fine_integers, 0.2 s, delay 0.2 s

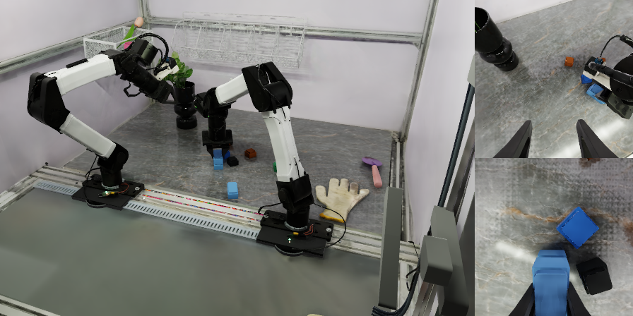R 245 34 43, 23 11 -97, 43 -90 1, 31. L 241 205 233, 64 -30 -71, -43 -90 0, 50. Camera -901 -447 735, 82 29 -49, 33 -94 0
24510,3434,4328,-29898,-6751,-3902,3099,24054,20452,23277,26928,-6056,11166,5011

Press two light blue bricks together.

24364,3284,4136,-29955,-6766,-3748,1366,24133,18562,20834,26690,-6420,11188,5078
